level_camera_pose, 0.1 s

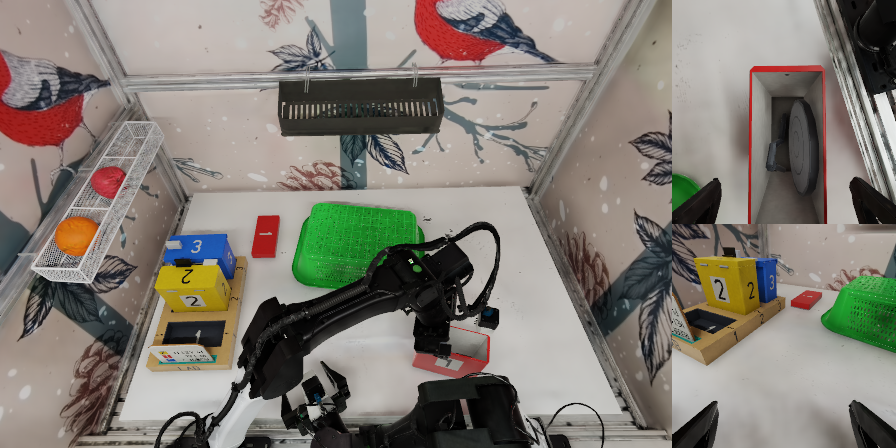R -88 806 238, -49 16 86, 87 0 50, 90. L 208 740 306, 44 89 -10, -27 3 -96, 90. Camera 894, -2 78 63, 100 3 0
R478702310451516586587500550090 L552685327544589490473503404090

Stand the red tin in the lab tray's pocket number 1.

L553684326547588490472504404090
